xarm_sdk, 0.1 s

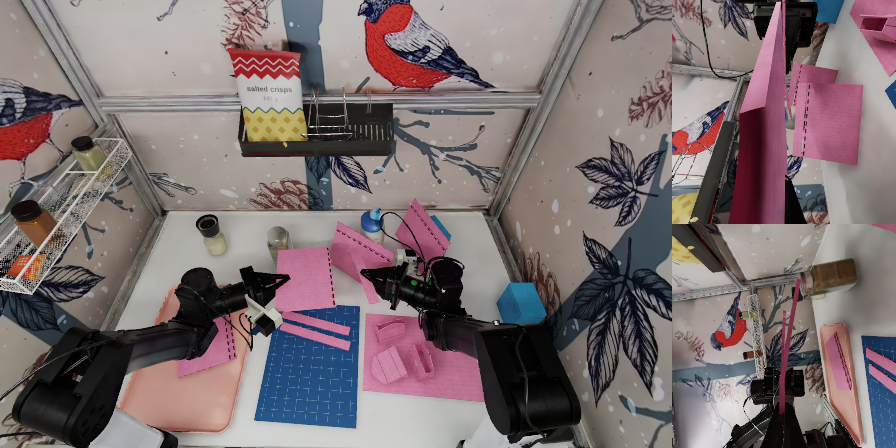R 371 -102 197, 41 91 -6, -14 0 -99, 2. L 347 85 200, 47 -88 -6, -14 -1 -99, 3. Camera -86 -64 875, 67 4 -74, 4 -100 -2
right.set_servo_cartesian([371.2, -101.7, 196.6, -93.2, 7.6, -24.6])
right.set_gripper_position(19)
left.set_servo_cartesian([347.2, 84.8, 200.2, -93.4, -7.2, -151.7])
left.set_gripper_position(23)

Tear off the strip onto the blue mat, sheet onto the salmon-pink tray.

right.set_gripper_position(0)
left.set_servo_cartesian([347.1, 85.8, 197.3, -93.8, -7.5, -151.5])
left.set_gripper_position(0)
